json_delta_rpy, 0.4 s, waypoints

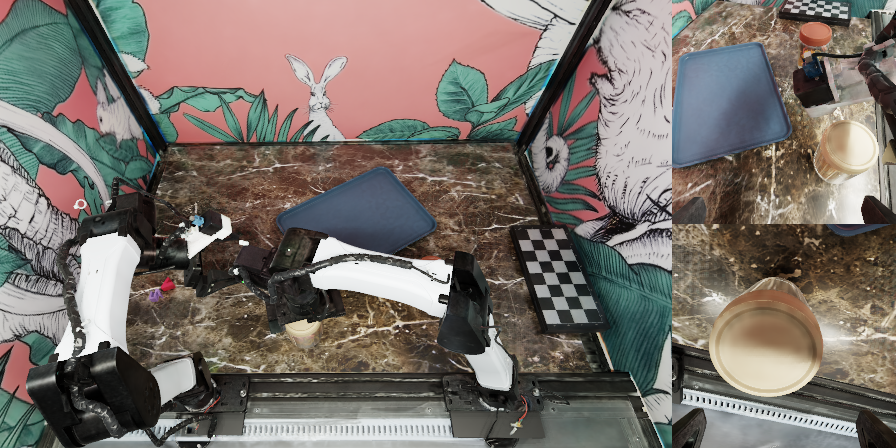R 114 74 153, -1 0 -100, 25 -97 0, 93. L 208 212 236, 22 -82 -52, -96 -26 1, 93. Camera -139 8 871, 55 1 -83, 0 -100 -2

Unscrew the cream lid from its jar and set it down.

{"right": {"position": {"x": -2.2, "y": 9.1, "z": -28.9}, "rotation": {"roll": 0.1, "pitch": -0.1, "yaw": 0.1}}}
